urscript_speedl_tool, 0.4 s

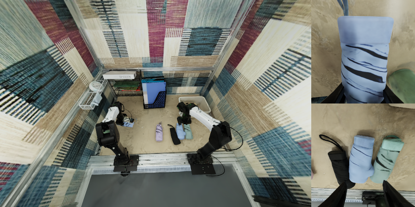R 241 771 378, 2 100 -3, 99 -1 11, 62. L -315 795 405, 0 100 -1, -16 -1 -99, 48. Camera 889, -1 78 63, 100 1 0

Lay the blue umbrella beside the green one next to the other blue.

speedl(in_tool([-0.019, -0.016, 0.020, 0.01, -0.04, 0.14]), a=5) # right
rq_move(78) # right
speedl(in_tool([0.000, 0.000, 0.000, 0.00, 0.00, 0.00]), a=5) # left
rq_move(159) # left
